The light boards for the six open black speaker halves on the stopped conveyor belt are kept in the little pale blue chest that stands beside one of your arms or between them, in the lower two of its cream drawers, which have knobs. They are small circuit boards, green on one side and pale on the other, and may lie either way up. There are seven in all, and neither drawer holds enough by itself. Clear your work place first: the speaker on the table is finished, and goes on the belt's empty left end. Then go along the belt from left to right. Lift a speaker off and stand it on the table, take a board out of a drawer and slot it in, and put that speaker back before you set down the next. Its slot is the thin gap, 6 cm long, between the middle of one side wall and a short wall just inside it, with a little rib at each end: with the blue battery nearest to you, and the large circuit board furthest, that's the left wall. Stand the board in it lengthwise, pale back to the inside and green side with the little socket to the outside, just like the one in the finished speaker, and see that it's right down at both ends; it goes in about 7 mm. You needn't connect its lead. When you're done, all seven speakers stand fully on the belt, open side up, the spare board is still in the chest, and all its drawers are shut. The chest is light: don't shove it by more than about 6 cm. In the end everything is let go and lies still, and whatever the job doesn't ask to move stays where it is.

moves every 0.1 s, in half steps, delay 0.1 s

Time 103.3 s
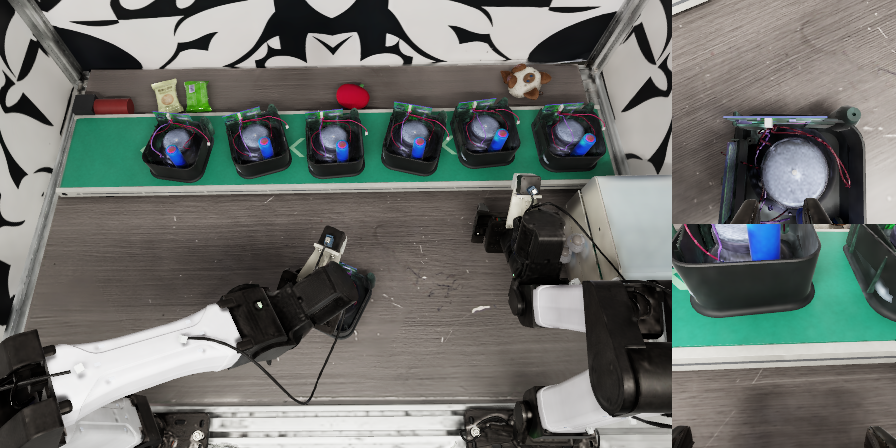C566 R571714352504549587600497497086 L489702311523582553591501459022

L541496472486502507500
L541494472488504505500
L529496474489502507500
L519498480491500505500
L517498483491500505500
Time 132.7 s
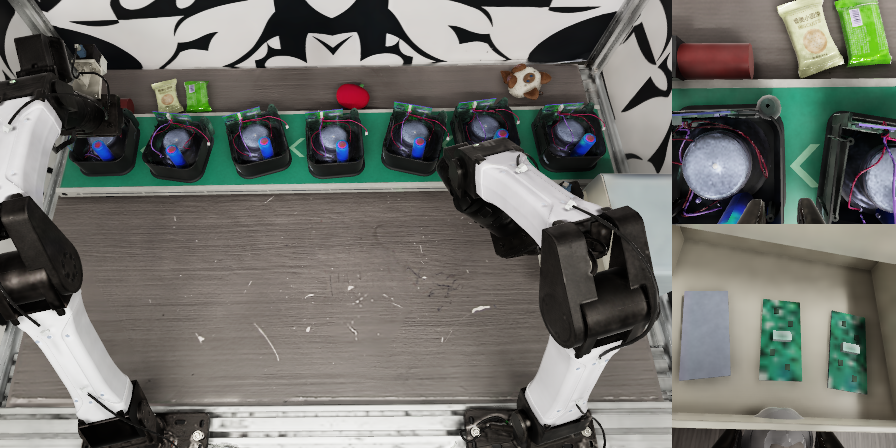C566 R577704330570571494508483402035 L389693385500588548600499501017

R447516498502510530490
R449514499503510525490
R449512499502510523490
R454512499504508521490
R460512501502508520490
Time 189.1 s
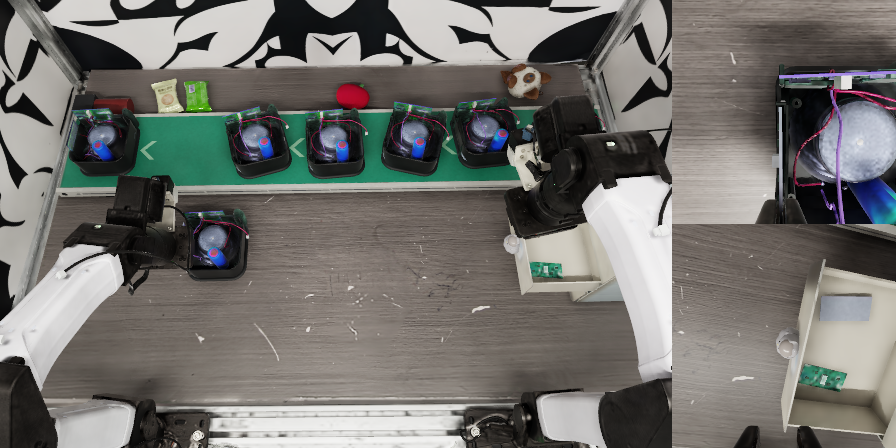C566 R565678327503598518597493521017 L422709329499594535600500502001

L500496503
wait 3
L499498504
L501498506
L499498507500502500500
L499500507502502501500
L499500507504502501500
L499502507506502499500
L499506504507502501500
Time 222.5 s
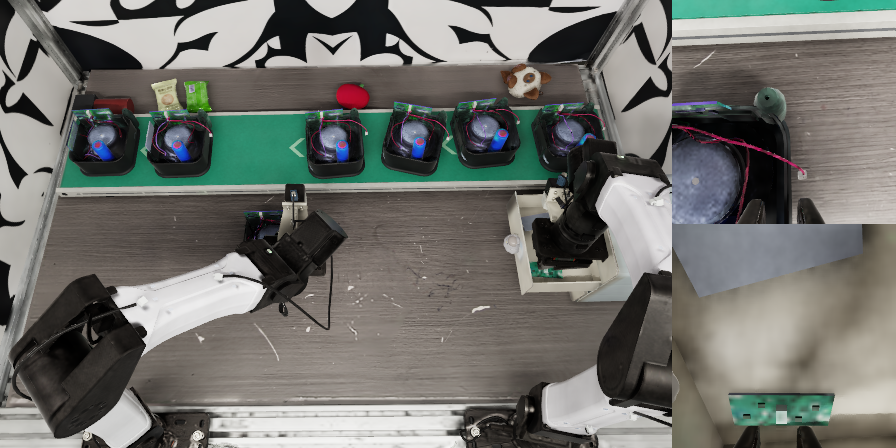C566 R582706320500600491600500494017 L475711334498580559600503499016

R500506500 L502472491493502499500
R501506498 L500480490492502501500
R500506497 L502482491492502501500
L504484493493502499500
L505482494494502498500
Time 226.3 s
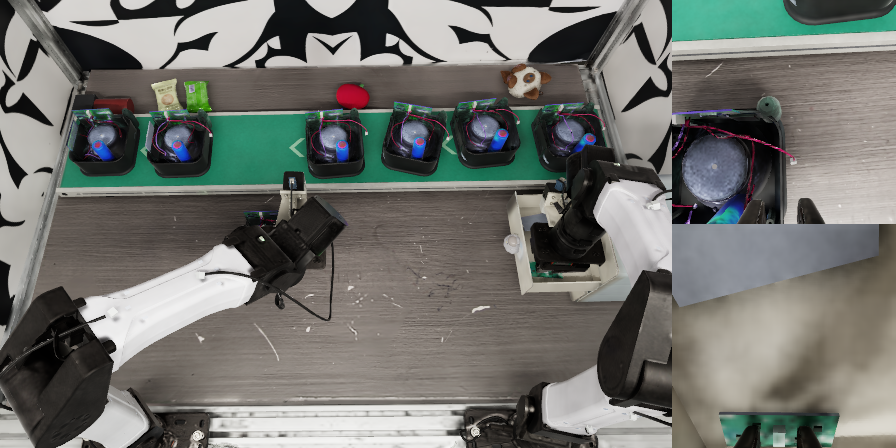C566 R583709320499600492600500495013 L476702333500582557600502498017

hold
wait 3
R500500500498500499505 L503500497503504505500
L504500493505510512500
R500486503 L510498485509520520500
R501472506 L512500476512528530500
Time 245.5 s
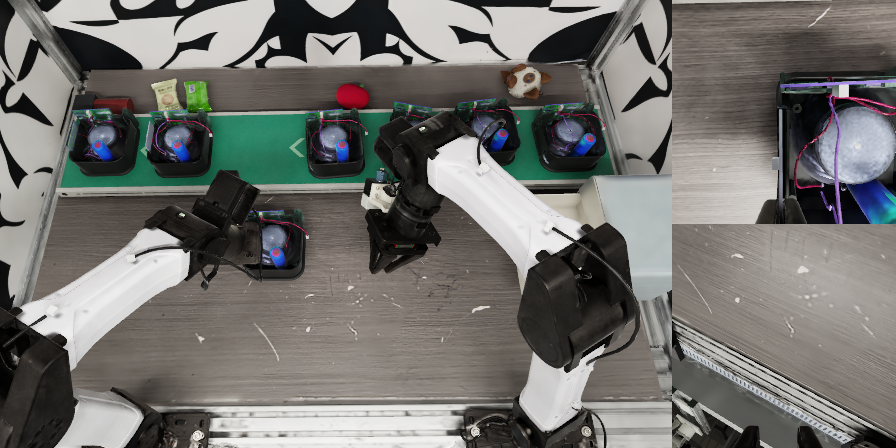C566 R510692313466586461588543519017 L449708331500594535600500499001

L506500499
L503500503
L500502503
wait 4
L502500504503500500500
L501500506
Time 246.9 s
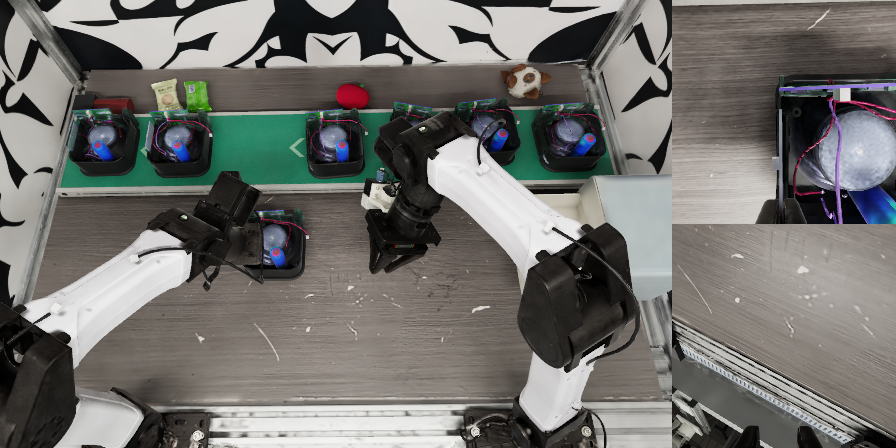C566 R510692313466586461588543519017 L450709332500593537600500499001

L498506496508500499500
L497508495510500500500
L496508492511500499500
L496508492513500500500
L496510492513500500500
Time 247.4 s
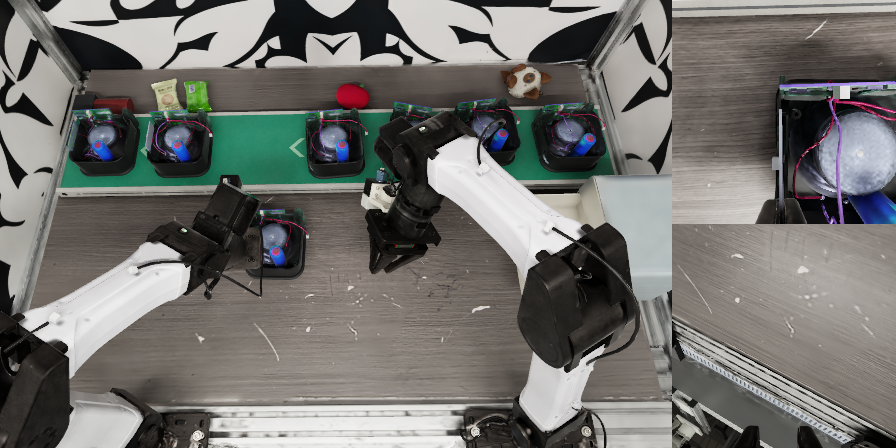C566 R510692313466586461588543519017 L450710332501590544600500499001

L496510492510498500500
L496508492509498502500
L496508492507498501500
L495508491507498501500
L495508491
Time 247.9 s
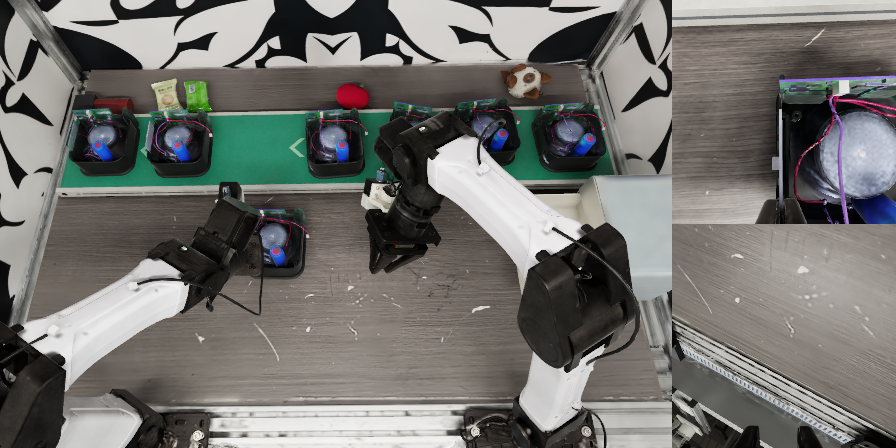C566 R510692313466586461588543519017 L450711331500586552600501498001

L495508491504498501500
L495506491
L495506491
L495504491
L495504491
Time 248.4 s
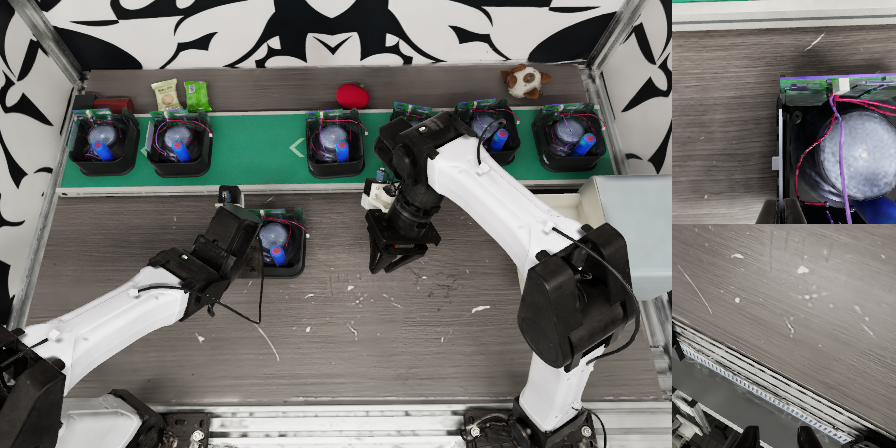C566 R510692313466586461588543519017 L450711331500584555600501499001

L495504491
L495504491
L496504492
L496504492
L496504492
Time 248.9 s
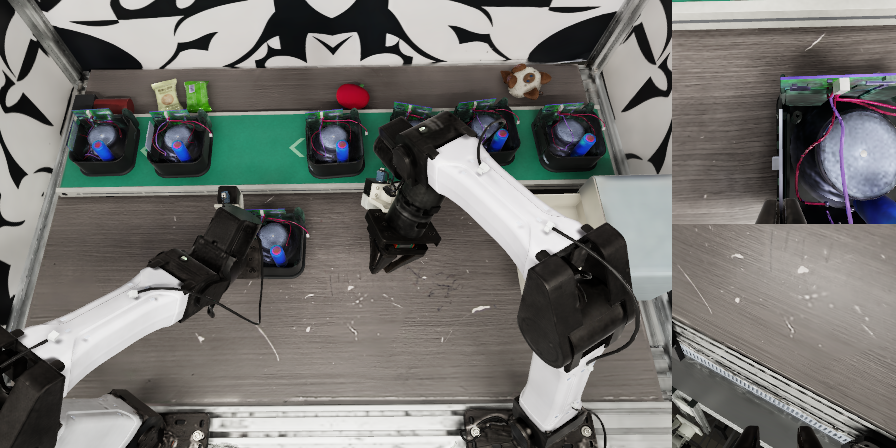C566 R510692313466586461588543519017 L450712331500583555600500499001

L496504492
L496504492
L498502496
L498502496
hold
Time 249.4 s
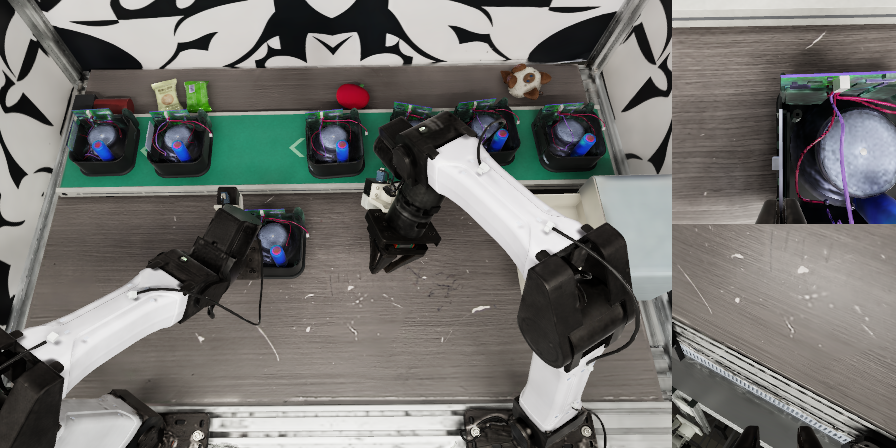C566 R510692313466586461588543519017 L450712331500584555600500500001

L497502497
hold
L498502499
L498502499498502499517
L498502499498502499517
L502500501500502500512
L513484519509502495500
L515470523511500493500
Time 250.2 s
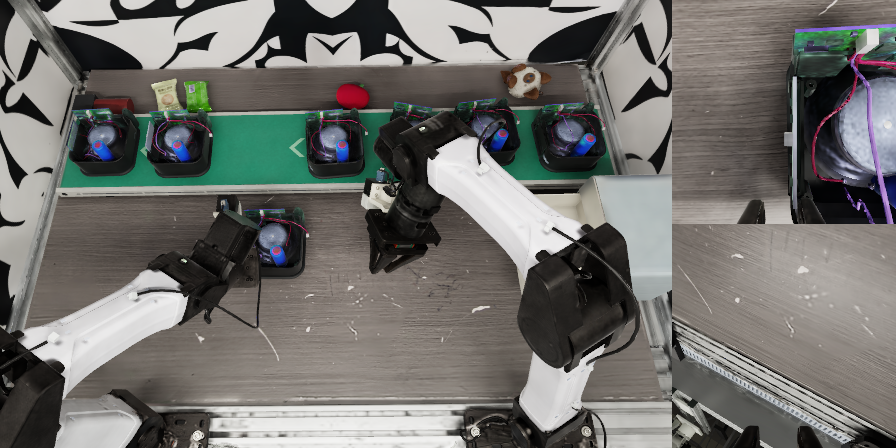C566 R510692313466586461588543519017 L448714327498587549600503499017

L514458524511500493500
L515434523511498493500
L516412521512496492500
L530408514512496489505
L539416506509494489505
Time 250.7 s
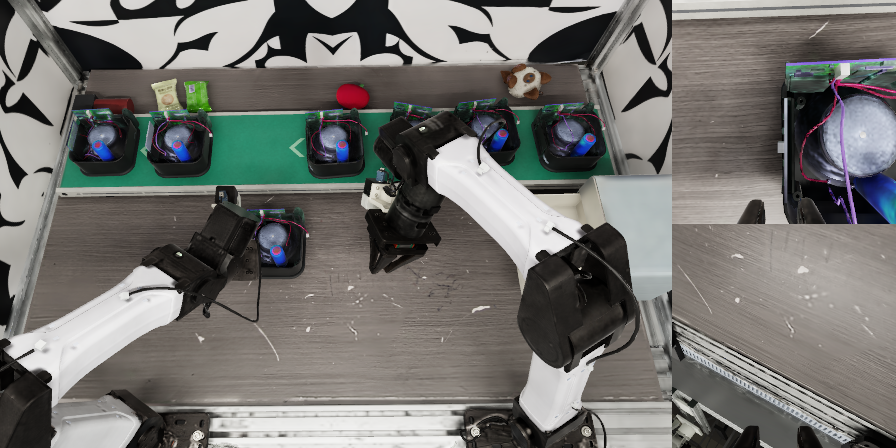C566 R510692313466586461588543519017 L449707329500586552600501499018

L560448503504498493500
L573470506501500496500
L562486509501500498500
L556494517499496502500
L549490522499494502500
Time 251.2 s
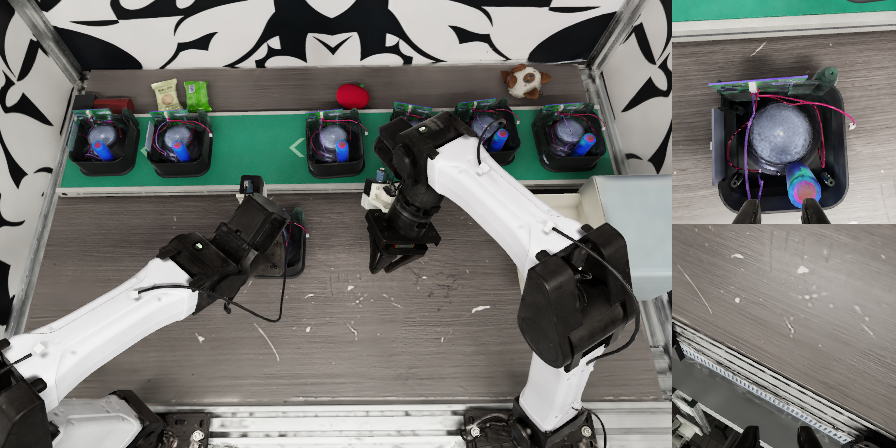C566 R510692313466586461588543519017 L462700328505586551600498494021

L548484529500492500500
L542486527502492501500
L533490519502492501500
L524494517500492503500
L519496518500492503500
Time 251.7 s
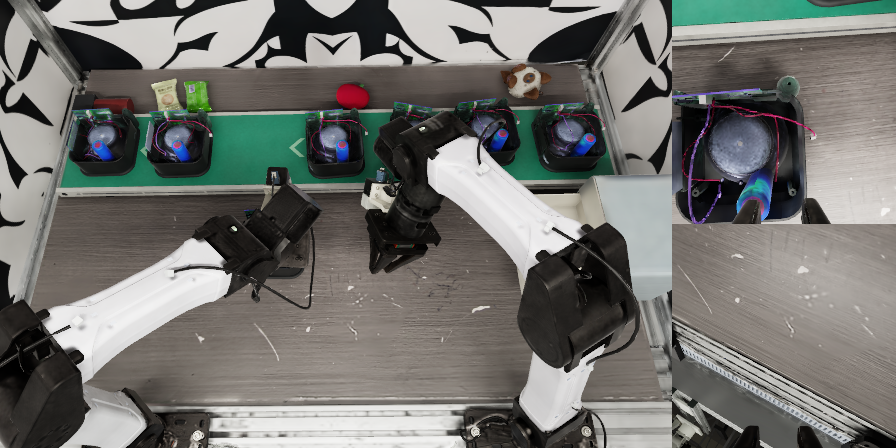C566 R510692313466586461588543519017 L471699331504587548600499494021

L518498520500492503500
L519498518502494504500
L517500517502494504500
L519498518502494504500
L514496517503492503500
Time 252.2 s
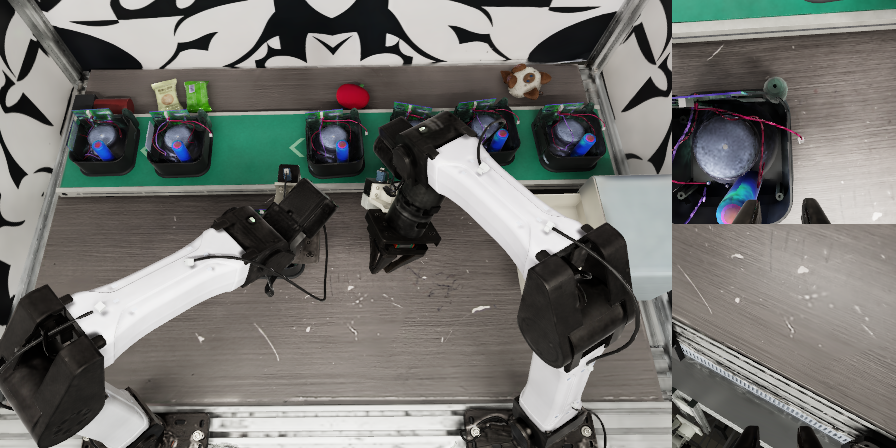C566 R510692313466586461588543519017 L474700332501589546600501495021

L510496516504494501500
L504494514504494501500
L503494513504494501500
L503494515506494499500
L503494515506494499500
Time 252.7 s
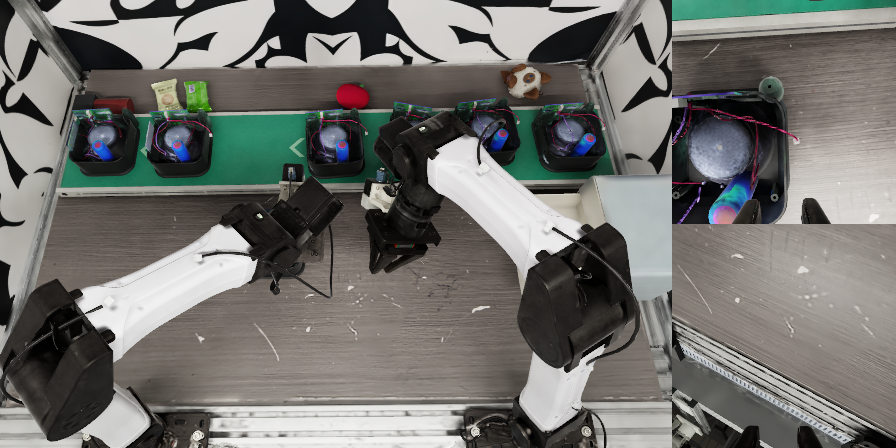C566 R510692313466586461588543519017 L475701332500589545600502496021

L504494514506496499500
L504496511
L504496508
L503498505
L503498503
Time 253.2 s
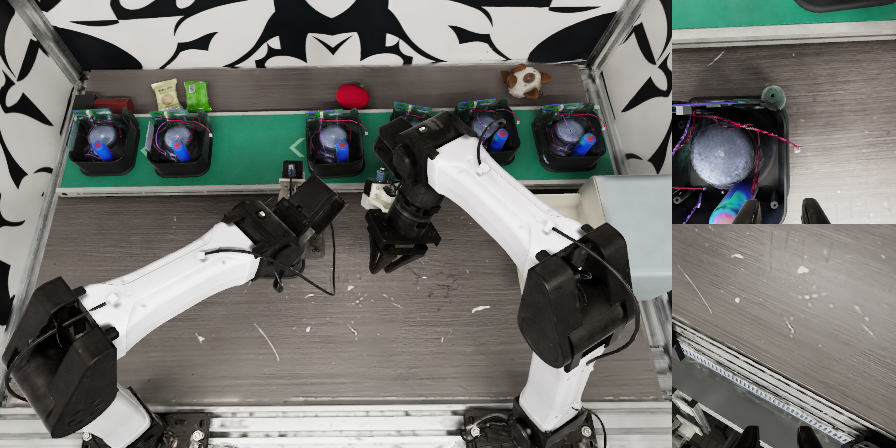C566 R510692313466586461588543519017 L475700334498589546600503499021

hold
hold
hold
hold
L503520500
L503540500
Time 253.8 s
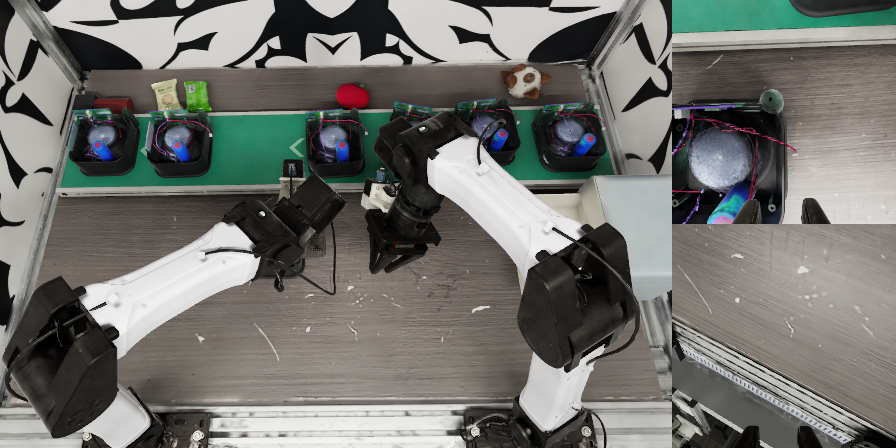C566 R510692313466586461588543519017 L476700334499588547600502499021

L503558500
L497570495
L497564495
L497548497
L498538499
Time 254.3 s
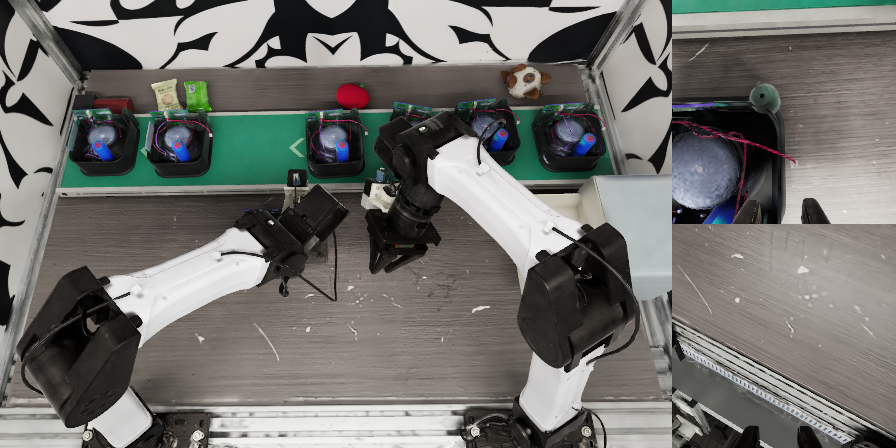C566 R510692313466586461588543519017 L476709335499588547600502498021

L497534497
L497534495
L494534492
L494530492
L492530491
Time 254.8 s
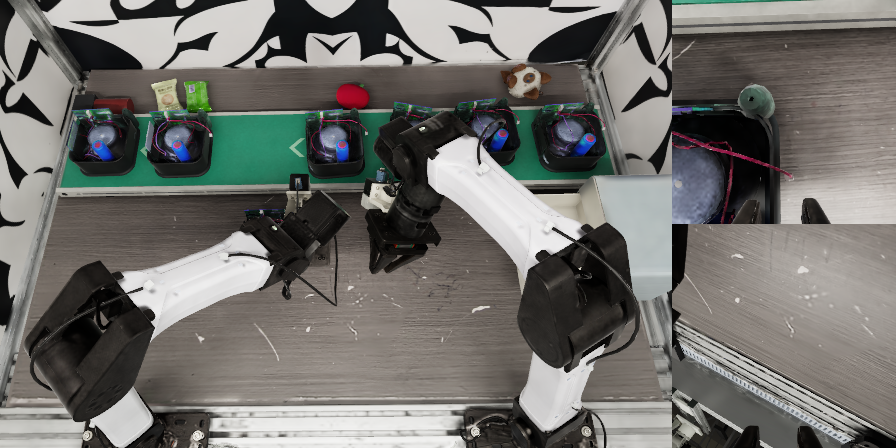C566 R510692313466586461588543519017 L477713335500588548600501498021

L492532491
L490530490
L490526490
L490520490
L490518490
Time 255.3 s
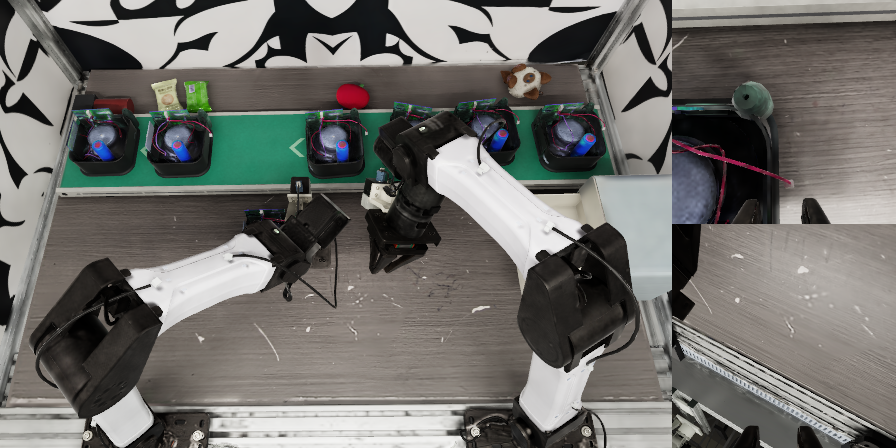C566 R510692313466586461588543519017 L477715336500587549600501498021

L489518488495500503500
L489518488495500503500
L490516490
L494510492
L498504496
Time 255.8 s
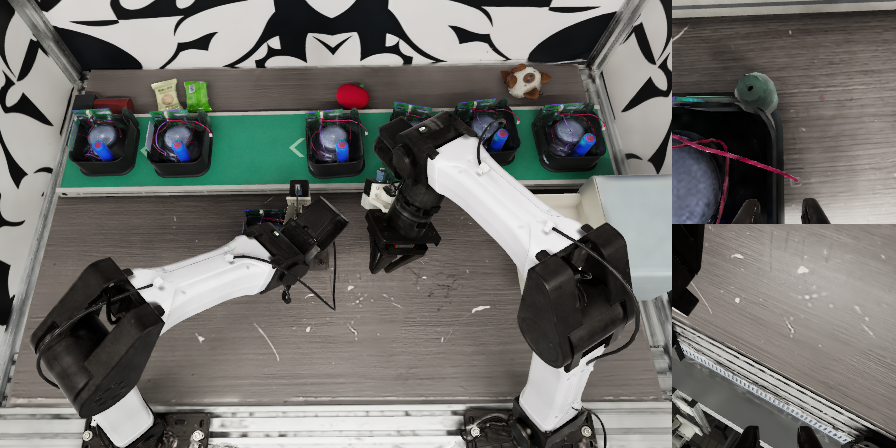C566 R510692313466586461588543519017 L476717335499588548600502498021

hold
hold
hold
L501500498498502499479
L501500498498502499479
L501500498500502500493
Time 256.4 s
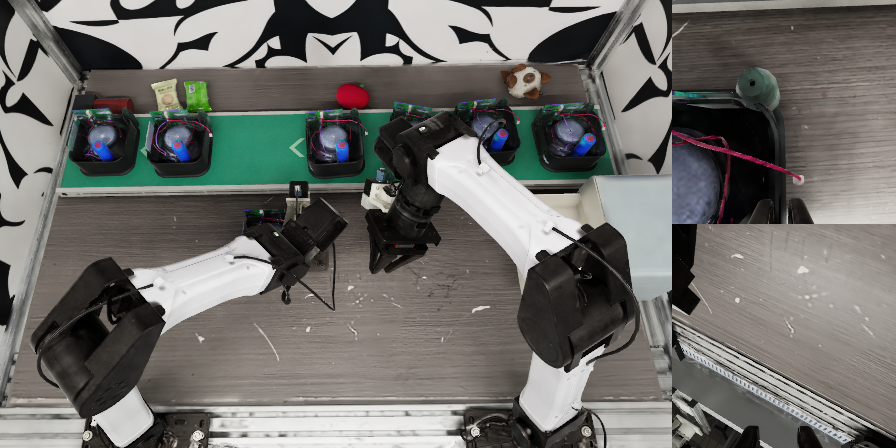C566 R510692313466586461588543519017 L476717334499588547600502499005

hold
L501488498
L500476500
L501450498
L501426498
L497402510
L493380528507500498498
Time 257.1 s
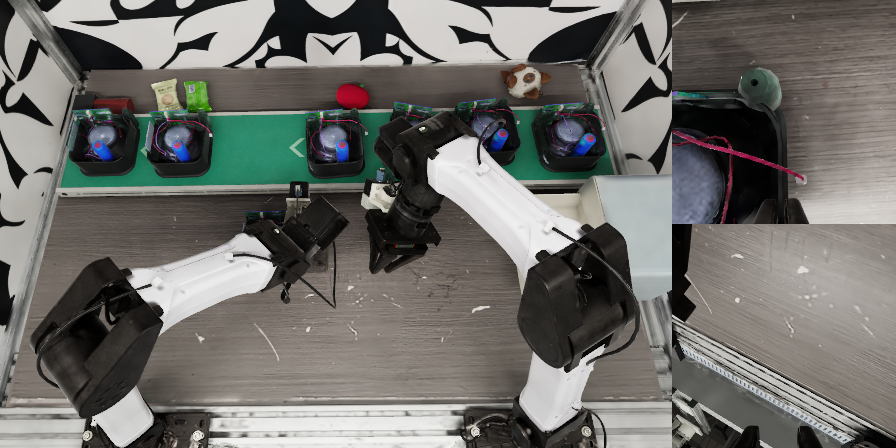C566 R510692313466586461588543519017 L476716332498590543600503498003

L486374558514500496498
L475380581517500496498
L470404574515498497498
L467424579513500500498
L471438582513502500498
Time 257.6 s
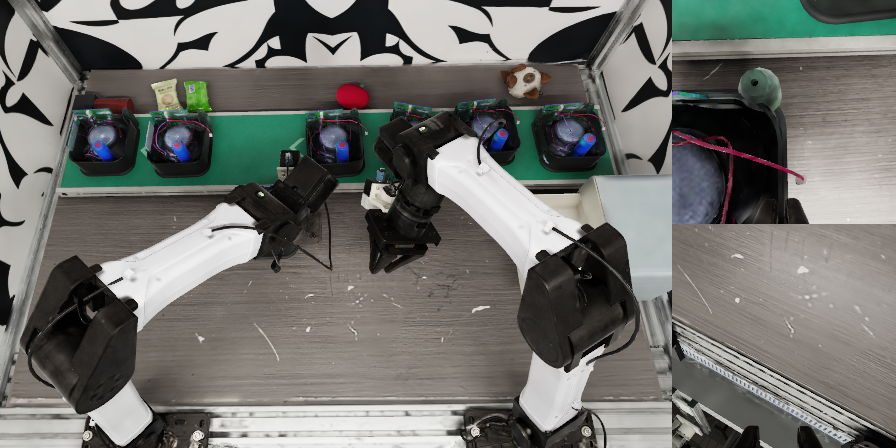C566 R510692313466586461588543519017 L473704340499591541600501499003

L472446594513504500498
L475456606514502501498
L481458608513504503498
L487458608514504501498
L491456609516504500498
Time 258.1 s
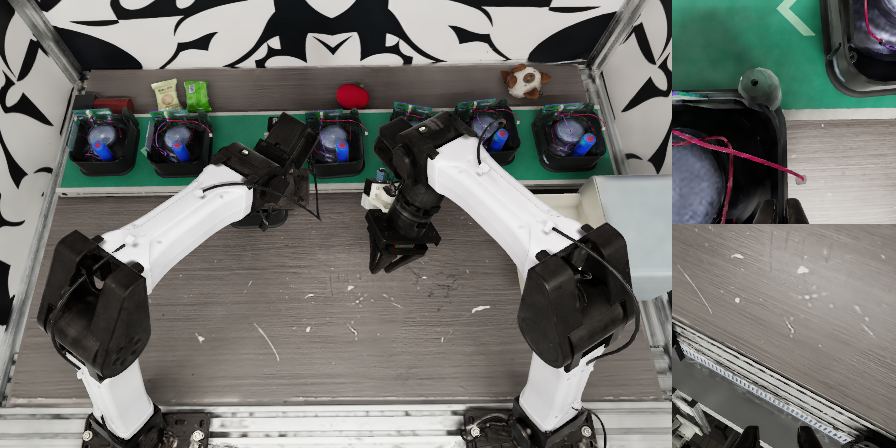C566 R510692313466586461588543519017 L468703356499592540600501500003

L490458610516502500498
L491460609514502501498
L491466606514500501498
L490470595514500501498
L491468578514500501498
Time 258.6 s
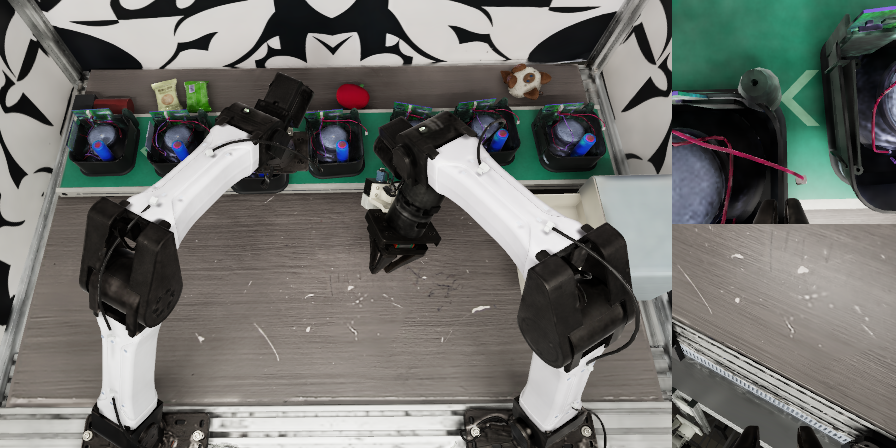C566 R510692313466586461588543519017 L467704373499591540600501500003

L491472562514500501498
L491472555514500501498
L493466546517500501498
L493468541517500501498
L492474535517500501498
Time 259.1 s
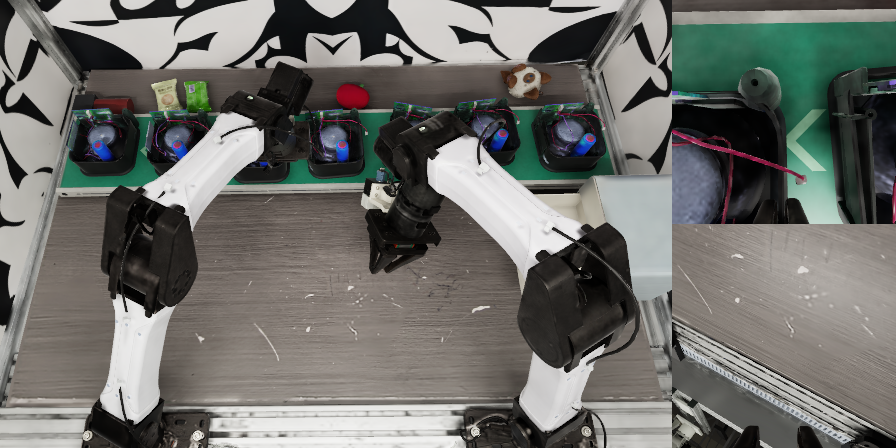C566 R510692313466586461588543519017 L467708380499592539600501500003

L492478535517500501498
L492484535517500501498
L492490532514498501498
L492494529514498501498
L490496528513498503498
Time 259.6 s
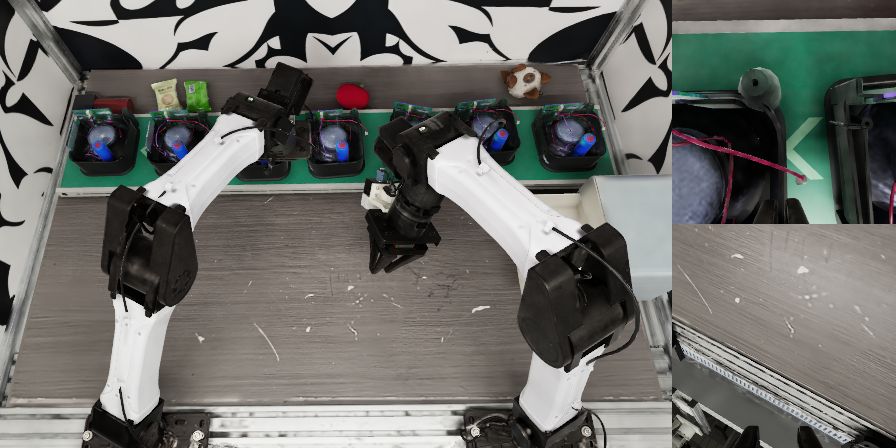C566 R510692313466586461588543519017 L467708381500591541600500500003

L490500525512498502498
L489498520509498502498
L489498520507498504498
L490496515506500502498
L490496515506500502498
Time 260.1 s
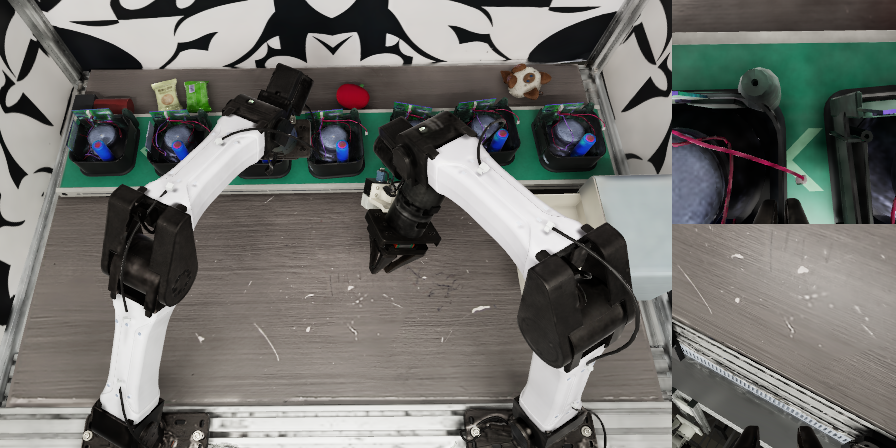C566 R510692313466586461588543519017 L468709383500590544600500500003

L490496515506500502498
L490496515506500502498
L489496514506498502498
L490496512
L492496509
L495496506
L496496505
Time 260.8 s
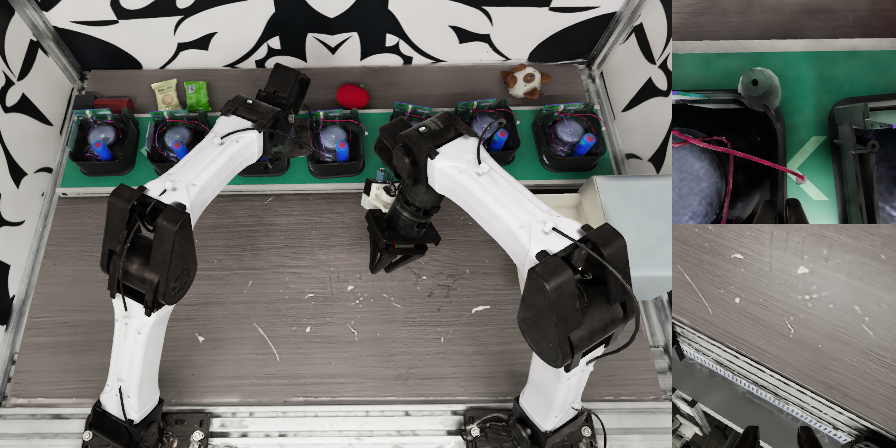C566 R510692313466586461588543519017 L467709384500589545600500500003

L497496503
L497496503
L497496503
L499496502
L499496502
L499496502
L500496500
L500496500
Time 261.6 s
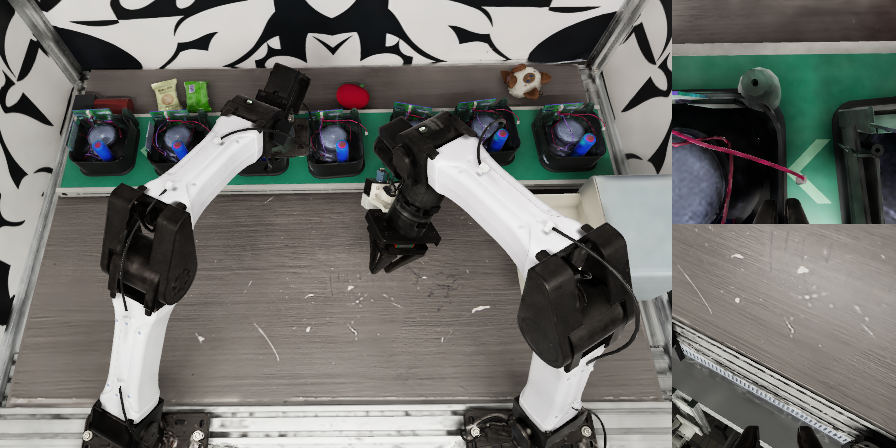C566 R510692313466586461588543519017 L466709384499589546600501501003

L500496500
L500496500
L500496500
L500496500
L500496500
L500496500
R513500503504494498525 L500496500500500500515
R525498507507486498525 L500496500500500500515
R547498515513474497513 L503496500500502500511
R565496522517462496500 L507498495
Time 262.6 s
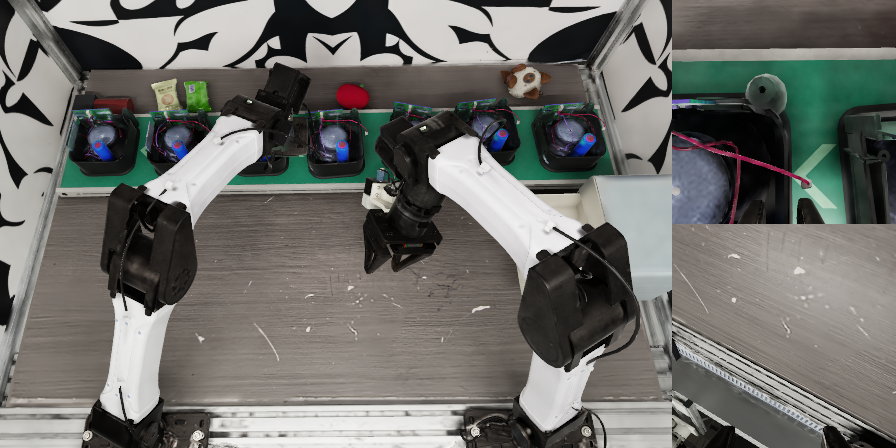C566 R512692314468586461588543522041 L465709385497588547600503502016

R575496525519454495500 L508486494
R580496522519448495500 L507472495
R584500520519444492500 L507450495
R584500520519442492500 L508434494
R583498522519442492500 L515434489498502496500
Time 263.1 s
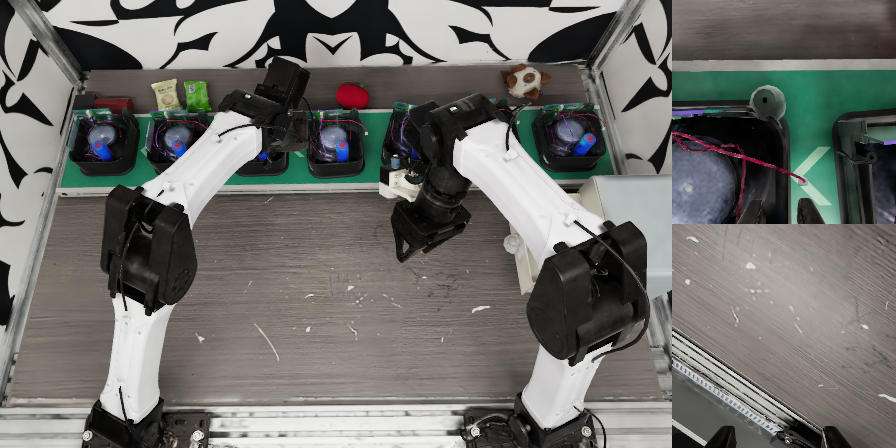C566 R525691320478592467580537547042 L466704386497587549600502502017

R583496522519442492500 L520442482500502497500
R579494521518444494500 L546458476506502499505
R576492518518446494500 L570460475513500500505
R561490514517456496500 L577460478517500498500
R555486512517458496500 L589462483522500495500
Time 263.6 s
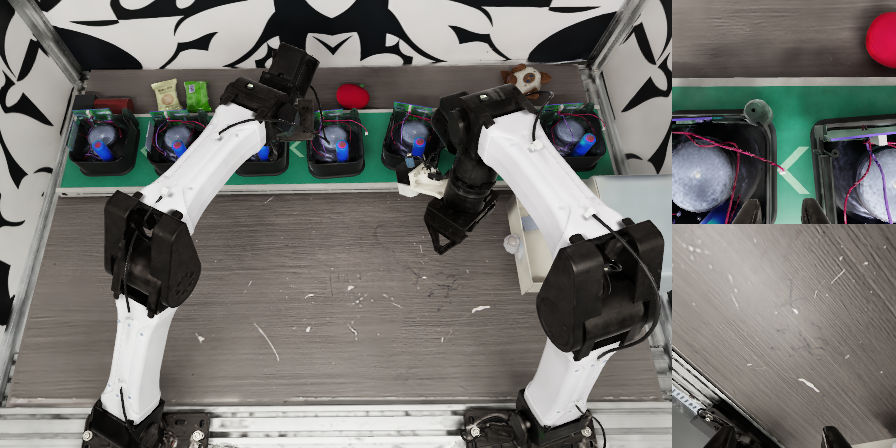C566 R539692326490595472564528572042 L471697385496585552600503501021

R555484512518460497500 L586468490527496496500
R555486512517460498500 L583474493528494494500
R557490513515460497500 L582482495528492497500
R557492513517460496500 L583492496527492499500
R554494513517460496500 L586502496524494499500
